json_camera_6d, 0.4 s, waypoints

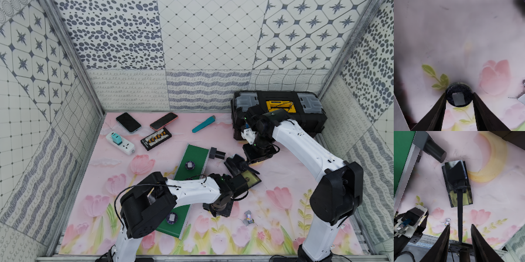R 217 112 842, -3 58 81, 95 -25 21, 34. L 81 304 873, 4 51 86, 94 27 -20, 43. Camera 887, 0 -64 -77
{"right": {"position": [0.217, 0.112, 0.842], "rotation": [-0.325, -0.774, 0.544, 0.945, -0.248, 0.211], "gripper": 0.034}, "left": {"position": [0.081, 0.304, 0.873], "rotation": [0.337, -0.819, 0.464, 0.940, 0.271, -0.205], "gripper": 0.043}}

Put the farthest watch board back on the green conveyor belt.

{"right": {"position": [0.217, 0.112, 0.842], "rotation": [-0.325, -0.774, 0.544, 0.945, -0.248, 0.211], "gripper": 0.034}, "left": {"position": [0.080, 0.285, 0.850], "rotation": [0.338, -0.818, 0.465, 0.940, 0.272, -0.204], "gripper": 0.032}}
